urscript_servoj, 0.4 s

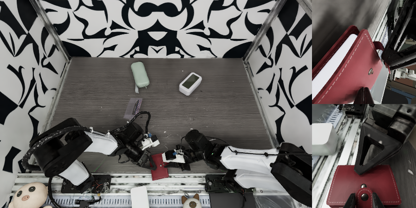R joints 52 70 12 14 -37 -31, 76 -36 56, -14 82 -55, 99 17 0, 21. L joints -46 94 24 9 57 -31, 63 21 34, -47 -75 -47, -26 -39 88, 0. Camera -93 18 839, 51 -1 -86, 0 -100 1
servoj([0.9027, 1.2294, 0.2163, 0.2406, -0.6520, -0.5407]) # right
rq_move(197) # right
servoj([-0.8023, 1.6376, 0.4197, 0.1586, 0.9995, -0.5357]) # left
rq_move(255) # left

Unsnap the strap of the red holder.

servoj([0.8813, 1.2554, 0.1835, 0.2508, -0.6442, -0.5570]) # right
rq_move(219) # right
servoj([-0.7983, 1.6574, 0.3980, 0.1034, 0.8990, -0.5368]) # left
